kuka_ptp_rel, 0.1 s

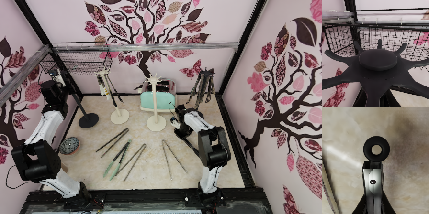R joints 13 106 75 -60 0 -21, 323 -225 55, 0 0 -100, 57 -82 0, 18. L joints 14 98 84 8 0 1, 532 433 354, 97 24 -10, 24 -97 -2, 19. Camera -108 -95 883, 64 0 -77, -2 -100 -2

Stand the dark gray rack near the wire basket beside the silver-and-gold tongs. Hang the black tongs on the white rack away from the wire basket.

R: PTP_REL {A1 -1.97, A2 -2.32, A3 -0.70, A4 -0.26, A5 -0.13, A6 0.44}
R: GRIP(0.0)
L: PTP_REL {A1 -1.05, A2 -1.36, A3 -0.14, A4 -1.26, A5 -0.01, A6 0.16}
L: GRIP(0.0)
